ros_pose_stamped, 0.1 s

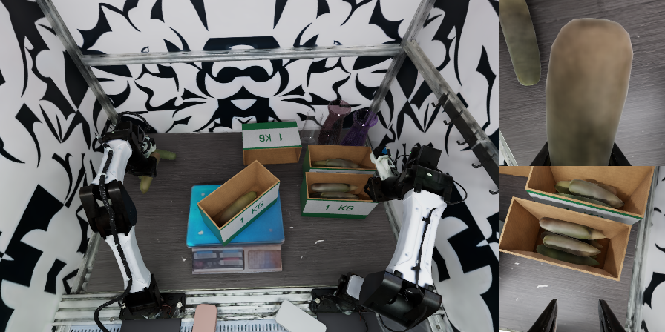R 267 -385 271, 48 8 -87, 17 -99 0, 36. L 443 373 119, 13 -2 -99, -17 -99 0, 40. Camera -117 -9 959, 57 -1 -82, -3 -100 -1
right_pose: {position: {x: 0.2667, y: -0.3850, z: 0.2713}, orientation: {x: -0.964, y: -0.081, z: -0.252, w: 0.022}}
right_gripper: {position: 0.0357}
left_pose: {position: {x: 0.4431, y: 0.3733, z: 0.1193}, orientation: {x: 0.994, y: -0.084, z: 0.066, w: 0.006}}
left_gripper: {position: 0.0398}

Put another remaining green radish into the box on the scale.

right_pose: {position: {x: 0.2667, y: -0.3850, z: 0.2710}, orientation: {x: -0.964, y: -0.080, z: -0.252, w: 0.022}}
right_gripper: {position: 0.0361}
left_pose: {position: {x: 0.4063, y: 0.3054, z: 0.1842}, orientation: {x: 0.977, y: -0.168, z: 0.124, w: 0.035}}
left_gripper: {position: 0.0000}
